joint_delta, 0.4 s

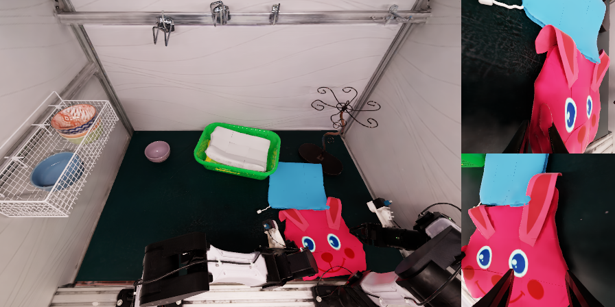R joints -55 81 42 -60 -38 -58, 185 -391 76, 43 44 -78, 10 -89 -45, 64. L joints -82 113 66 -8 -30 -91, 147 -139 54, 56 -42 -71, 14 -80 59, 19. Camera -58 60 793, 64 -1 -77, -1 -100 0

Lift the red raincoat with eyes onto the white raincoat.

R500500500500500500499 L500502505500500496481
